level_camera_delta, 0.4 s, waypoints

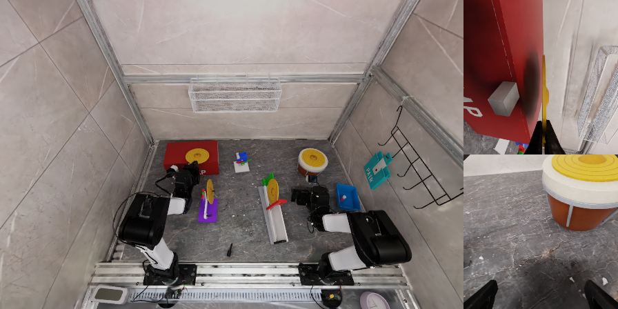R 349 844 470, 0 52 86, 100 6 -3, 95. L -181 749 565, 9 18 98, 2 -98 18, 3. Camera 901, 0 77 64, 100 0 0

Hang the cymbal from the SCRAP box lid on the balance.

R500500500 L501474502507500499498
